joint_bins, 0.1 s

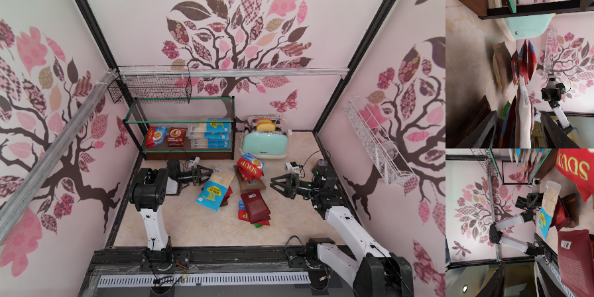R joints 0 56 27 8 -74 70, 231 -147 229, 27 96 -9, -3 -9 -100, 37. L joints -2 116 42 54 76 -68, 362 126 98, 19 -98 -9, -4 -10 99, 54. Camera -123 61 883, 64 0 -77, -2 -100 -1

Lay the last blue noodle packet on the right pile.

128 128 128 128 128 128 102 127 128 127 127 127 128 149
